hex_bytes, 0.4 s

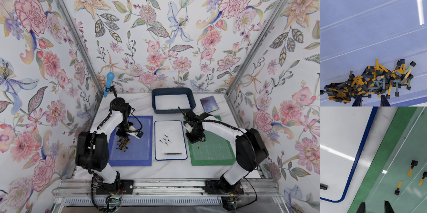R 218 801 385, 1 100 -1, 91 0 41, 20. L -202 782 415, 0 100 0, -33 0 -95, 21. Camera 873, 1 76 64, 100 -1 0

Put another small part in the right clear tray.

9E25DC7F47F78076AEC70800800800800800800C67
